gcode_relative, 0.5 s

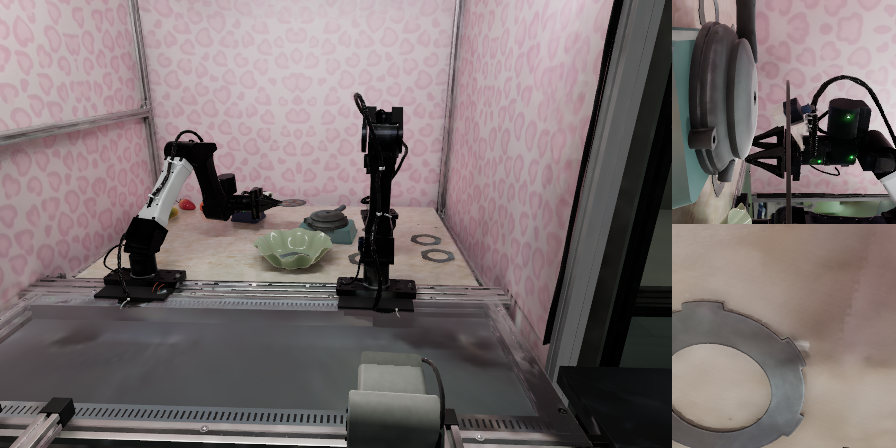R 229 -310 58, -1 0 -100, 22 -97 0, 41. L 405 29 113, 2 -100 2, 2 2 100, 2. Camera -998 -292 536, 94 8 -33, 9 -100 0

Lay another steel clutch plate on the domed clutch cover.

T1 G91 G1 X-0.7 Y-0.4 Z-8.5 A0.0 B0.0 C0.0 S42.1
T2 G91 G1 X0.0 Y0.0 Z0.0 A0.0 B0.0 C0.0 S0.0
